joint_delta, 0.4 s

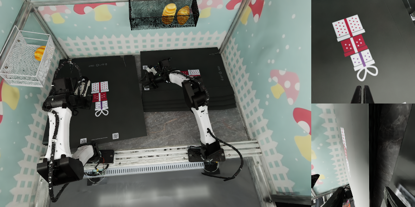R joints 23 142 104 -16 -62 40, 443 51 57, -11 92 -39, 3 -38 -92, 55. L joints 11 59 60 -61 14 23, 250 317 199, 51 -13 -85, -23 -97 1, 0. Camera -166 -7 965, 46 -2 -89, -2 -100 1

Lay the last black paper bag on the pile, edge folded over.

R500501497501496502501 L500500500500500500501
